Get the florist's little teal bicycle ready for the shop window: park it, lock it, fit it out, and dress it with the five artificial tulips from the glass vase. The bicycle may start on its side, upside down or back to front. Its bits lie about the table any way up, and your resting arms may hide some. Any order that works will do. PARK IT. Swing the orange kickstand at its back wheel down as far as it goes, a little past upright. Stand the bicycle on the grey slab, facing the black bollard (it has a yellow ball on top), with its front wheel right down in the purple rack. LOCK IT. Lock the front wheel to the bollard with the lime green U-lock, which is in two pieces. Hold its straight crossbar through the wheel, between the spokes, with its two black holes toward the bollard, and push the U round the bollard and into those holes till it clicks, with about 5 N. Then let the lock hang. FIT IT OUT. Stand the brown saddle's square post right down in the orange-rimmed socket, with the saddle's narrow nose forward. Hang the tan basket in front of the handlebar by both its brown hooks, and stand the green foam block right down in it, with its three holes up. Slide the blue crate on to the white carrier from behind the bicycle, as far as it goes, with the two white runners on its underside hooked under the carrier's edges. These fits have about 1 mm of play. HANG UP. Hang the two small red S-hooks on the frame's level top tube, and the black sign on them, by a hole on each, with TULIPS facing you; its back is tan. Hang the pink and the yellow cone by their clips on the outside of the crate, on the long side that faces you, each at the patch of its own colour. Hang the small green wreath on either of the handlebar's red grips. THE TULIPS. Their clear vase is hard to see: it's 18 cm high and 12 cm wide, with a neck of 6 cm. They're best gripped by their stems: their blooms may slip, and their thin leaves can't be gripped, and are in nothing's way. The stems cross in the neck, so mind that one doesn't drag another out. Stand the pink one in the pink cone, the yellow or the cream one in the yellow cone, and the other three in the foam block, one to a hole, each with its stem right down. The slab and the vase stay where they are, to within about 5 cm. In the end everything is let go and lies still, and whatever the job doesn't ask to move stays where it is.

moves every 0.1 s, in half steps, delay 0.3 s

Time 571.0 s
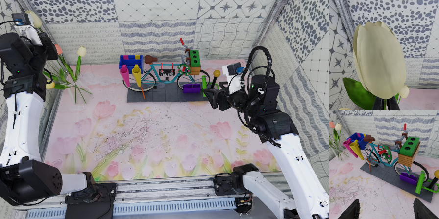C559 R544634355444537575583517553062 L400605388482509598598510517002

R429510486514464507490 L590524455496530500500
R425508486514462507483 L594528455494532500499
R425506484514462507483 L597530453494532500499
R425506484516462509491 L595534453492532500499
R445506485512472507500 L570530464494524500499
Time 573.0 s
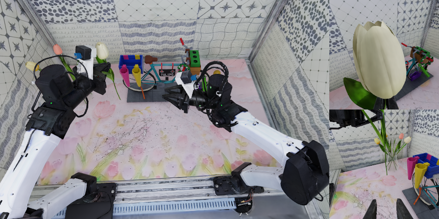C559 R500639351404511526527507596022 L457615361545514588588506454001

R451494479514472507500 L552530465496518500499
R471496480510480505500 L541524472496512500499
R485492481508488504500 L537520474498510498499
R491490486506492502500 L537516474500512498499
R491496488504494500500 L529516479500508498499
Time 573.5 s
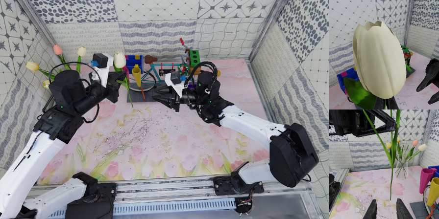C559 R491638350401505512512501599022 L469618355558516580580503441001

R491500488500494500500 L521512483500506498499
R493502490500494500500 L519508485502506498499
R494502492 L517510487
R496504496 L517512489500504500499
R496504498 L517512489
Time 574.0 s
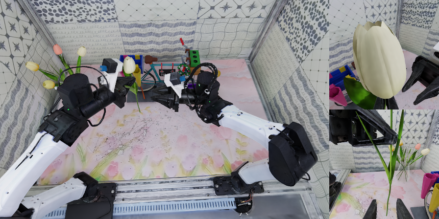C559 R490637349400503509509498600022 L476620351564517575575502434001

L514512491500504500499
L510512493
L504512496
L504512498
L504512498
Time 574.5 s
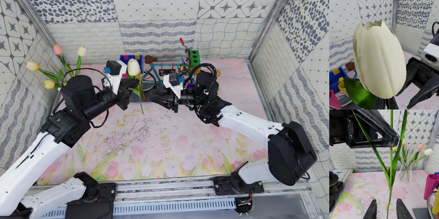C559 R489637348400503507507498600022 L480620349567517572573502432001

L504512498
L504512498
L502512498
L500506498
hold
L498496498
L498496498
